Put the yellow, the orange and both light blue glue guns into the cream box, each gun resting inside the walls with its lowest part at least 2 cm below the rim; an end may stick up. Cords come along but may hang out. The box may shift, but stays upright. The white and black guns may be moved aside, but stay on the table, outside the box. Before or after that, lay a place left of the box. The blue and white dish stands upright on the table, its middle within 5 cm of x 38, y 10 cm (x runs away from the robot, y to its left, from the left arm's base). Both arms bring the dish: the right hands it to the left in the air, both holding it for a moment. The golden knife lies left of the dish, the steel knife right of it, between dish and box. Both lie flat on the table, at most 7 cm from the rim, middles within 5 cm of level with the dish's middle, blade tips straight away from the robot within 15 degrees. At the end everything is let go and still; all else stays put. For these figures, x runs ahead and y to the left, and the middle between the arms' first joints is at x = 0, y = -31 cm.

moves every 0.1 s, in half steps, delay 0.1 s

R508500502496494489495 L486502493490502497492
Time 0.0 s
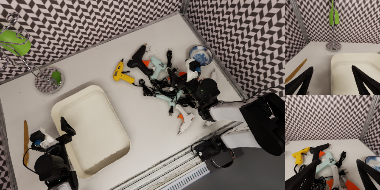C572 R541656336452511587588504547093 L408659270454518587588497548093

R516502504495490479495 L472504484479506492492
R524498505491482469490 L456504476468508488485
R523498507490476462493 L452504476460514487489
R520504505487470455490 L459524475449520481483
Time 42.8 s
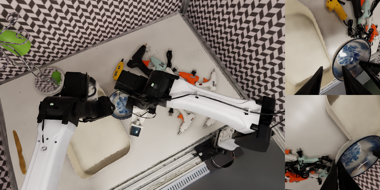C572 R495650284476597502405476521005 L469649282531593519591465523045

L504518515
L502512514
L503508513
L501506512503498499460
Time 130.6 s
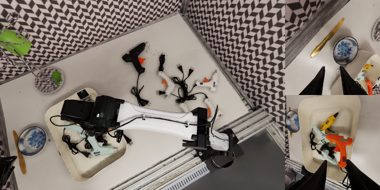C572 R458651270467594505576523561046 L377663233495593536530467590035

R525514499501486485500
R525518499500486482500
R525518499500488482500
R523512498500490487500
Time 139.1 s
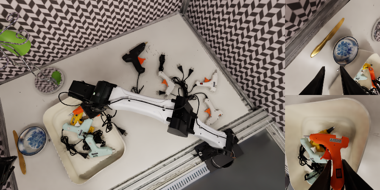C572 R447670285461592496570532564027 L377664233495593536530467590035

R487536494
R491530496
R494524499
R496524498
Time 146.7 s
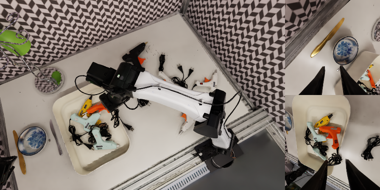C572 R471651287468595493572529563043 L377664233495593536530467590035

R497446501505498516500
R496452503505498516500
R495468502504500511500
R493492501
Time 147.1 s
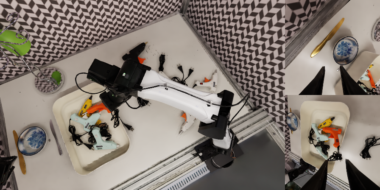C572 R472644288463593495570531565043 L377664233495593536530467590035

R493508501
R494512499
R494512499
R496512500
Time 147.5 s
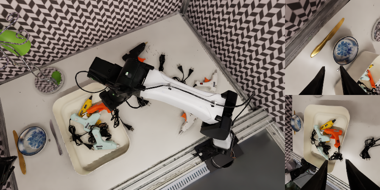C572 R471643288461592496569532565043 L377664233495593536530467590035

R496512498
R496512498
R496512498
R498510499
R498504499
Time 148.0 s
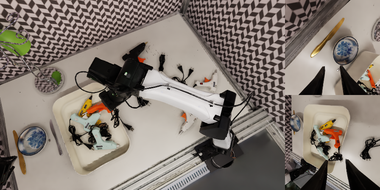C572 R471644288462592496569532565043 L377664233495593536530467590035

hold
hold
hold
hold
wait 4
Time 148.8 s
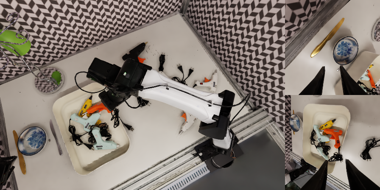C572 R471644288462592496569532565043 L377664233495593536530467590035

hold
hold
hold
hold
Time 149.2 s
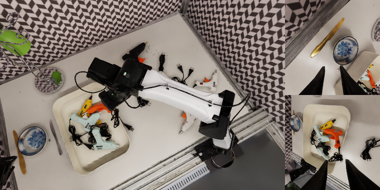C572 R471644288462592496569532565043 L377664233495593536530467590035

hold
hold
hold
hold
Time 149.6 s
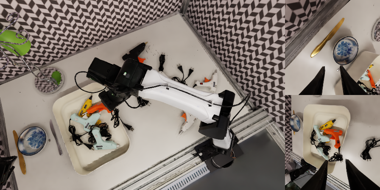C572 R471644288462592496569532565043 L377664233495593536530467590035

hold
hold
hold
hold
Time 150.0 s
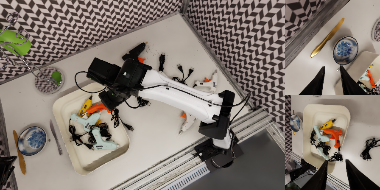C572 R471644288462592496569532565043 L377664233495593536530467590035

done
